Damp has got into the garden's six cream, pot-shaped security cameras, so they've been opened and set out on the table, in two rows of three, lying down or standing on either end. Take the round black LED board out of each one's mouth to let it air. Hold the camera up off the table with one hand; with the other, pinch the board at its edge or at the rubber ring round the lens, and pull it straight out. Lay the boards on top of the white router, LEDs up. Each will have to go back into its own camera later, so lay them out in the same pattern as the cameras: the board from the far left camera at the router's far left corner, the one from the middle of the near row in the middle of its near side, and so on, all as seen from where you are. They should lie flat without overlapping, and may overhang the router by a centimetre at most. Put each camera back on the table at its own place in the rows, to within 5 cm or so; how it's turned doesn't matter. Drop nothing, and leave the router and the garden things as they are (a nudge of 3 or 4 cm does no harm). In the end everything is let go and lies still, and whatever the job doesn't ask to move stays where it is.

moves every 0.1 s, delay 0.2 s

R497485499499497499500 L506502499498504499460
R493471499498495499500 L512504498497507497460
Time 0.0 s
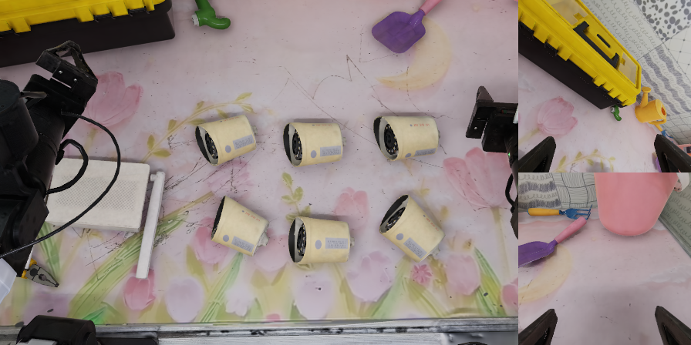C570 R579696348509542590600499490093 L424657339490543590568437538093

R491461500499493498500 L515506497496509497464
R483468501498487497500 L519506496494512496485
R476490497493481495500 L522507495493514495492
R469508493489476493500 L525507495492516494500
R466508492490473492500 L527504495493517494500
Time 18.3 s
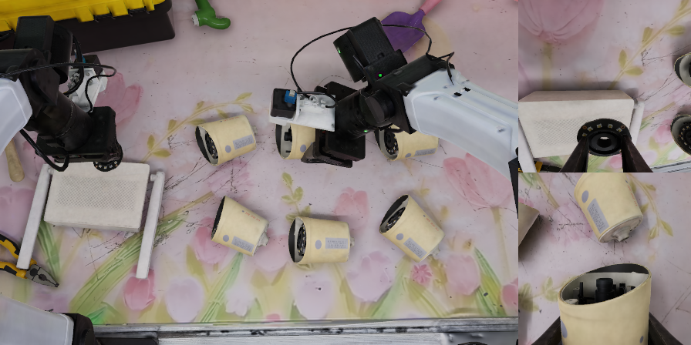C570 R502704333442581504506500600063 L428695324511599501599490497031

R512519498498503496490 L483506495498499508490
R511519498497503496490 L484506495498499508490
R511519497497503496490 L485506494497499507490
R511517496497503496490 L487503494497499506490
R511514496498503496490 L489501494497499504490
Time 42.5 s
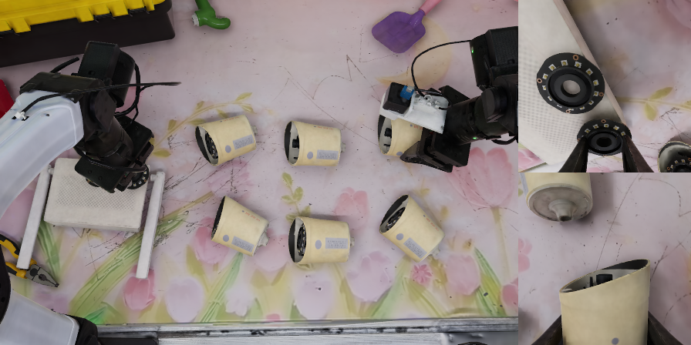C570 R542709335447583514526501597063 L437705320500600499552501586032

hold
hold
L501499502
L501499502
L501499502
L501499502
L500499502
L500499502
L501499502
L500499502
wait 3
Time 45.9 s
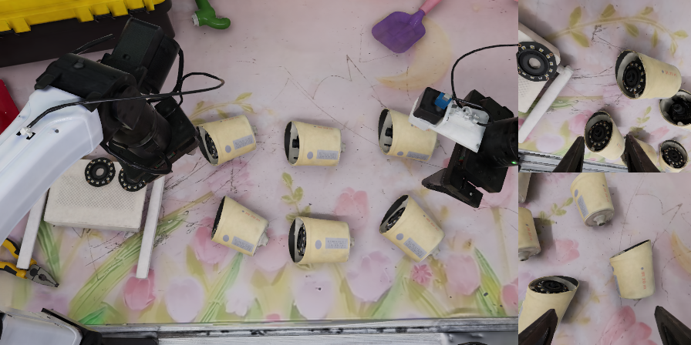C570 R547690318449583522542501591092 L461686319519598506583481552039

R501509466500519500500 L545474502511523487500
R501509469500519499500 L543475502511522487500
R502510473499518499500 L539479502510520488500
R503510478499516499500 L534483501508517490500
R505510487498513499500 L525488502506512492500
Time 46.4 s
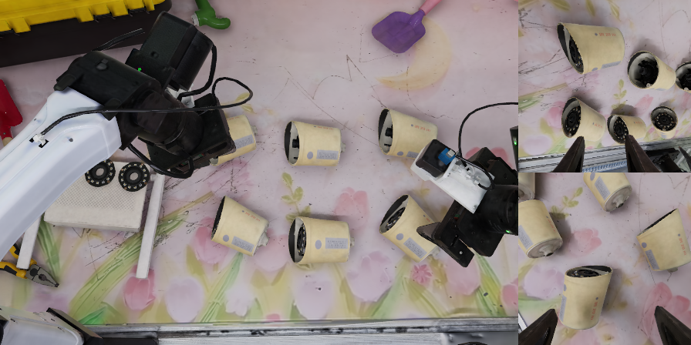C570 R546691302454582533558499582092 L475679319532594508591467526039

R505511488497511499500 L522490502506511493500
R504511488497509499500 L520491502505510494500
R503511486498508499500 L521490502505509494500
R502509488499507499500 L521490502505508493500
R503509489499507499500 L519491501504508494500
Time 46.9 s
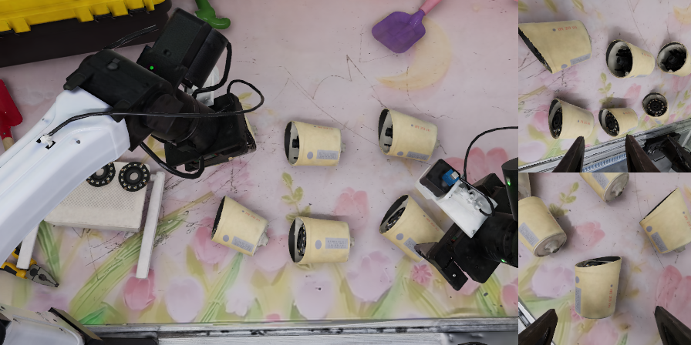C570 R546692297458582538567500575092 L481677318538592507591461513039

R503510490498506499500 L518491502504507494500
R503510490498506499500 L518491502504507494500
R503509492498506498500 L517492501504507494500
R503508495499505498500 L515493501504505495500
R503508498499504498500 L513493502504504495500
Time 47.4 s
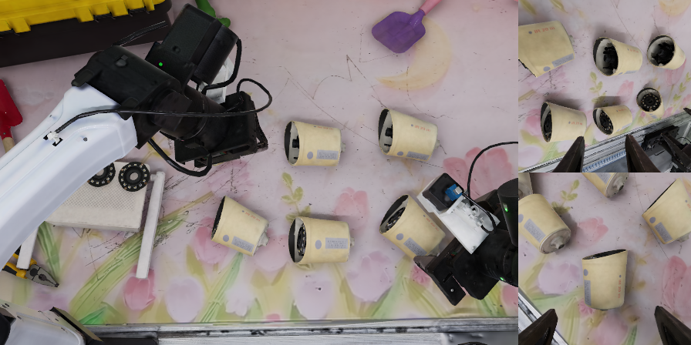C570 R546692293459582540570500571092 L485676318541591506591459507039

R503508499499503499500 L511493503503503496500
R502508499 L510494503503503496500
R502508499 L510494503503502496500
R501505501 L509495502503502496500
R500501502 L508495501502502497500
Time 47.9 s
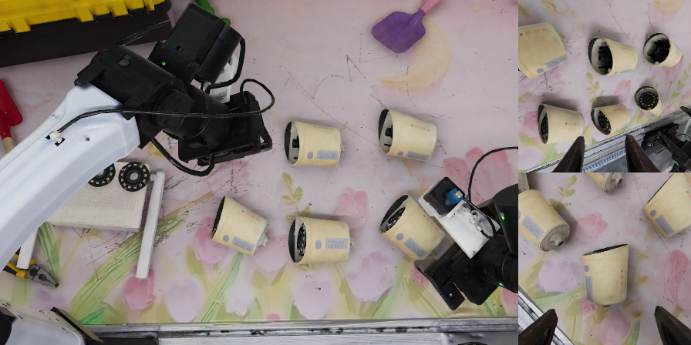C570 R547694291462583539572501569092 L486675319542590506590457505039

R499498503 L505496501502501497500
R499499502 L503497501
R499499502 L501498501
hold
hold
